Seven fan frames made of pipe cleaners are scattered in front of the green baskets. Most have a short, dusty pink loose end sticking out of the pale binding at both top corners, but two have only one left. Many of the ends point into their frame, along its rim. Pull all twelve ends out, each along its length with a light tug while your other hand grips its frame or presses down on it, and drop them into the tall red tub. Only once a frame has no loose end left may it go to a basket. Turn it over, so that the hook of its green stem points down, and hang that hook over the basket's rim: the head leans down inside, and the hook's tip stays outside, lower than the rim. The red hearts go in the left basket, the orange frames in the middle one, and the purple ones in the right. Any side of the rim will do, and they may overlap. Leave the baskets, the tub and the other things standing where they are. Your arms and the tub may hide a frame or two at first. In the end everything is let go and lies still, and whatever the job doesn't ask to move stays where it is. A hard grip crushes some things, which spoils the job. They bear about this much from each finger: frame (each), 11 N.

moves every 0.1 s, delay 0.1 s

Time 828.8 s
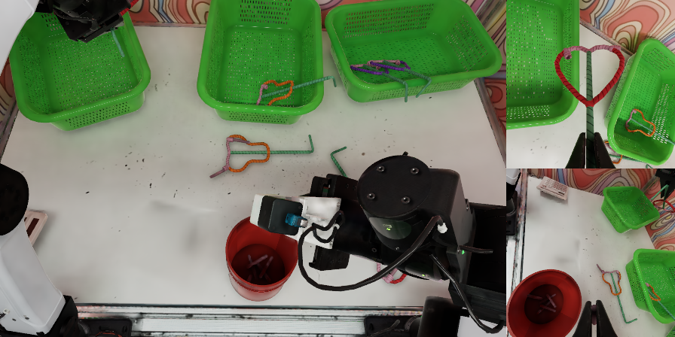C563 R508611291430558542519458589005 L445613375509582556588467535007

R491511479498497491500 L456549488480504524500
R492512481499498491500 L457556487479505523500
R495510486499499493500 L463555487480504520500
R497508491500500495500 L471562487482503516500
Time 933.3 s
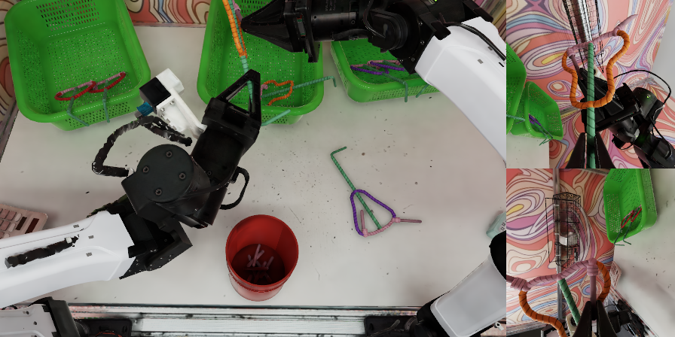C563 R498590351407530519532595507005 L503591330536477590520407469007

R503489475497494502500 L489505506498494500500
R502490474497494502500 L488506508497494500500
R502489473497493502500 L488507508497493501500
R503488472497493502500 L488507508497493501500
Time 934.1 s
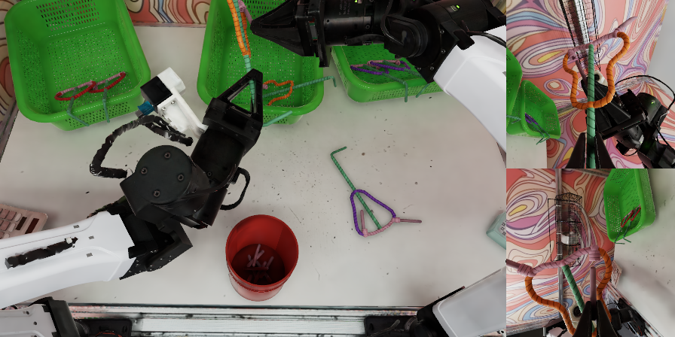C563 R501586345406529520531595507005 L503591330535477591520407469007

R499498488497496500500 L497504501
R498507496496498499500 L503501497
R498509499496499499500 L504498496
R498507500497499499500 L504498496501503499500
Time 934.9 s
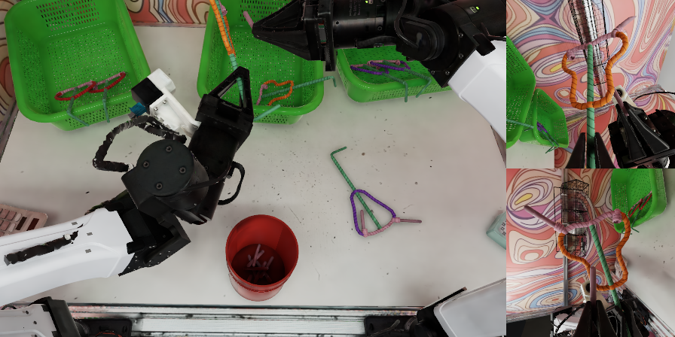C563 R501583340405528515529595507005 L500593333530480593523406473007

R499505503 L501498498
R499503502 L501498498
hold
hold
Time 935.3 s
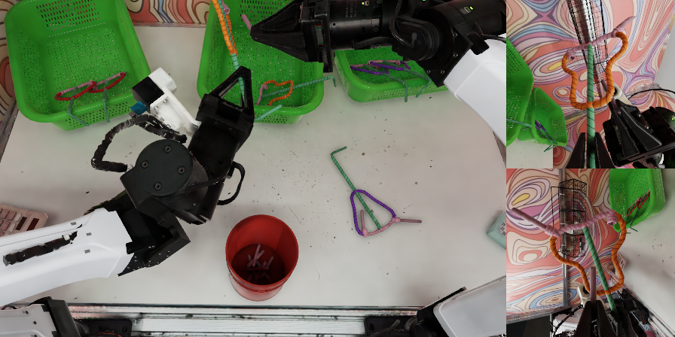C563 R501584341405528515530595506005 L500592332531479593522406472007

hold
hold
hold
hold
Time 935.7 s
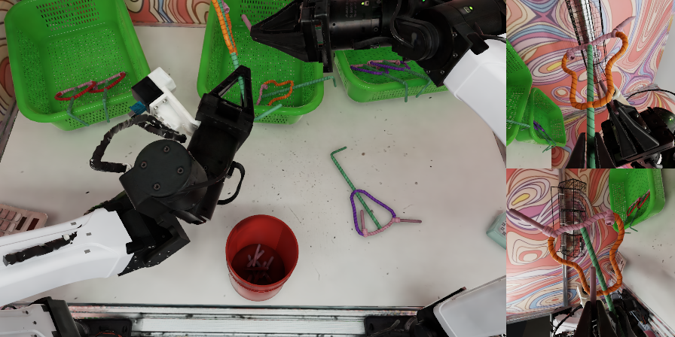C563 R501584341405528515530595506005 L500592332531479593521406472007

hold
R506498498 L501503501500500503500
R511496496 L501504503500500506500
R516493488502501498500 L502508506501501513500
R520490480503501497500 L503512510501501520500
R520485470507501496500 L502518512501502526500
R518483464509502495500 L500521514501503529500
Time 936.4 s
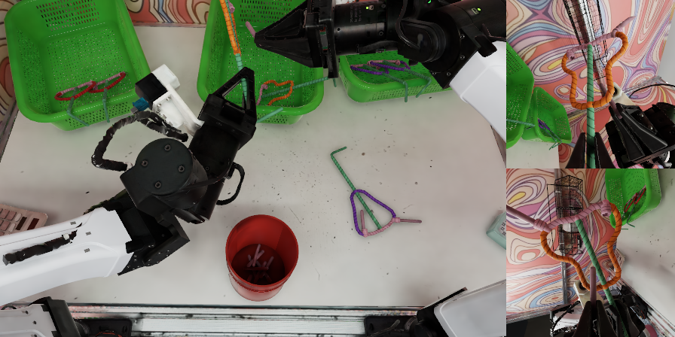C563 R503585338406530514531595504005 L501593332535480592529409470007

R513488459511503492500 L499523514500504530500
R509494456512504490500 L498524512500505530500
R506499468509504491500 L499520508499504523500
R507505471509504490500 L498520507500504522500
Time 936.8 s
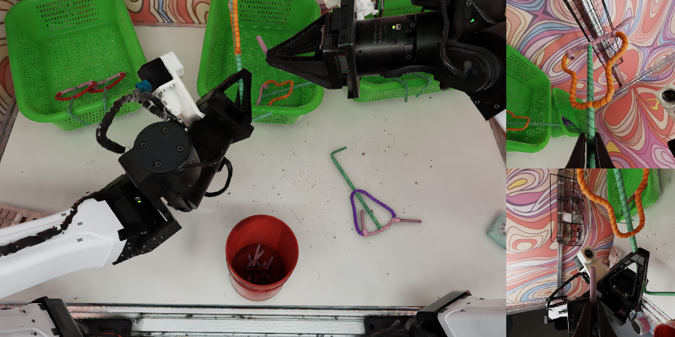C563 R505580324407534516536592512005 L501599336542489590550420467007

R508509472510504488500 L497521506500505523500
R506511475509503489500 L496519506500504520500
R507511471511501489500 L495518505500505521500
R508513471512500489500 L496517504501506522500
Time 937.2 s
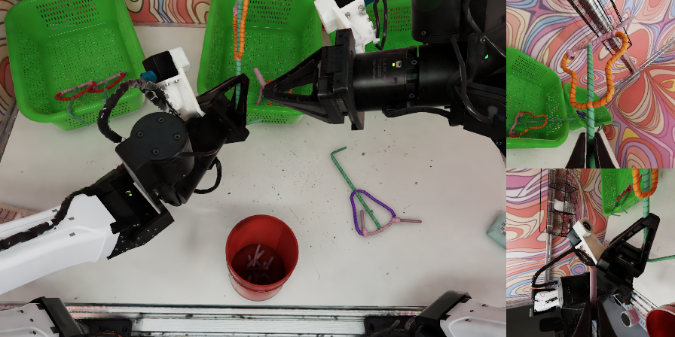C563 R505582314411541519544588518005 L500604337547496588562430463007

R507514475511500490500 L496515504500505519500
R507517475511498489500 L496514503501506520500
R506520475513497488500 L497514502502507521500
R506519477511496488500 L497511502502506518500
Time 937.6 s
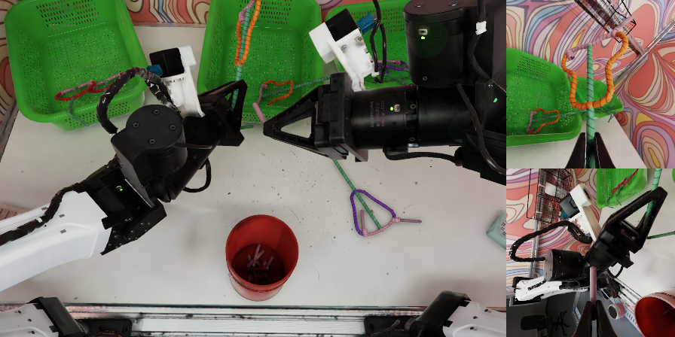C563 R504587303414548518551582527005 L500608338553504585571443458007

R507523477512495487500 L498509503503507518500
R508525478512495487500 L499509502504508519500
R508525480511496488500 L498506503504507517500
R509528482511496487500 L499505504504507517500
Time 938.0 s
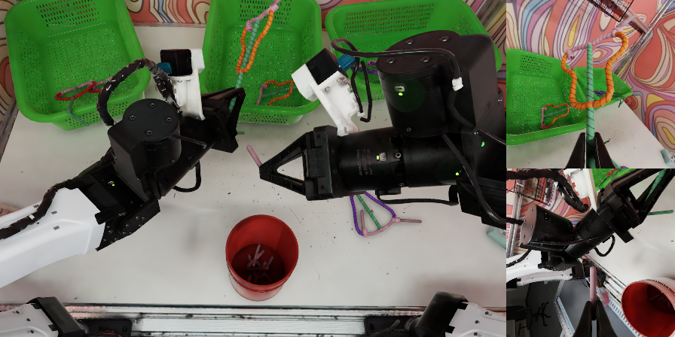C563 R504595293419557514558573537005 L499613337558512580576456451007

R509530484512497486500 L500504505505507518500
R509530486511497487500 L501502507505507516500
R510533488511498486500 L502504509505507517500
R511533491511499486500 L503508511504507517500
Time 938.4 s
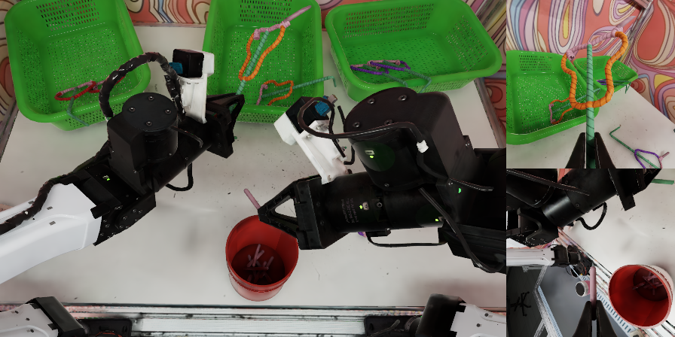C563 R504605285426566512563562546005 L499616337562518576577470444007

R511533491510498486500 L504512512503507517500
R511529495510499488500 L503515511502507517500
R511524499509500490500 L501514510502507516500
R510518500509500492500 L500511509502506514500
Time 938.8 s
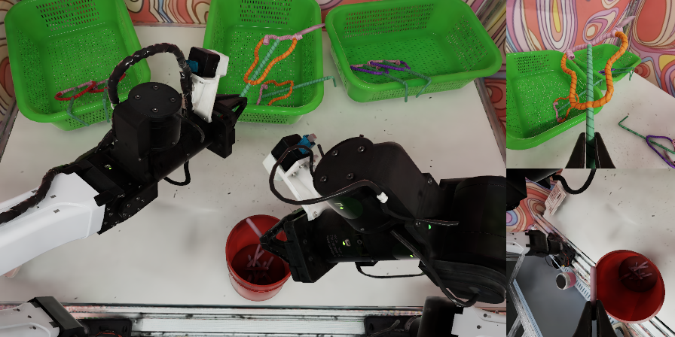C563 R506616280436575513569550552005 L500620338565526572576484437007

R509513501508500494500 L500509510502505511500
R508509502507500496500 L500507509501504509500
R507508503506501497500 L499507509501504509500
R506507504506501498500 L498506508501504509500
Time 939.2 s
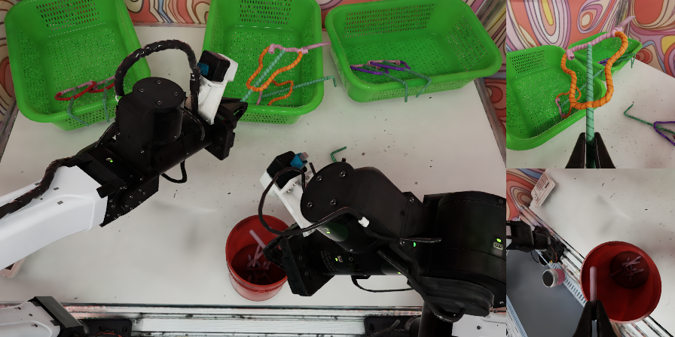C563 R507622279441579514571543555005 L500623339566531568573492432007

R505506504506501499500 L498506508502505509500
R504504504506501500500 L497507508501506509500
R503503504506500500500 L497508508501506509500
R502500505505500501500 L498505507501504507500
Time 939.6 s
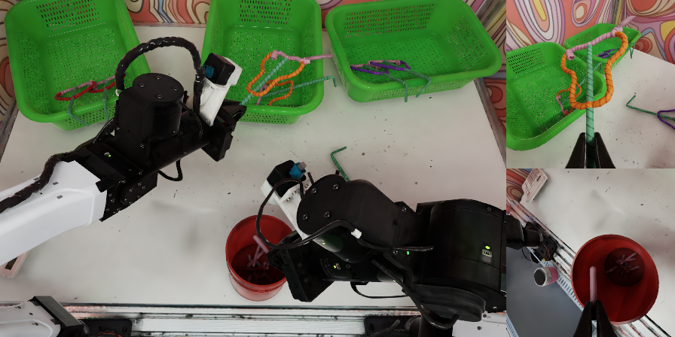C563 R508625278444581515572540556005 L499626339568536564569499428007

R502498506505501501500 L499502507501502505500
R501496506505501502500 L500500507500501503500
R501495506505501502500 L500499508
R501495505504501502500 L500498508
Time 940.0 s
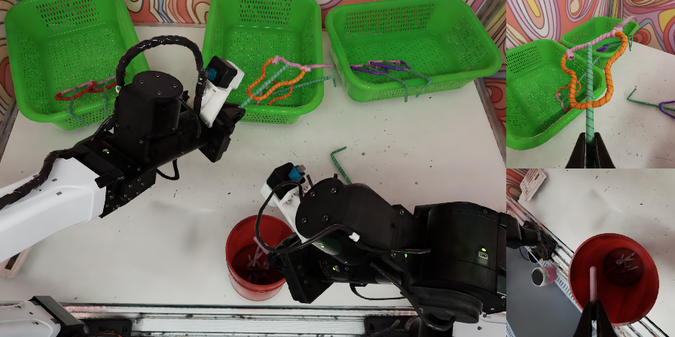C563 R508626278444581516573539556005 L498627338568538562567502425007

R502495505504501502500 L499498509
R501496504504500501500 L498499507
R501498503 L498499505
R500500502 L499500502
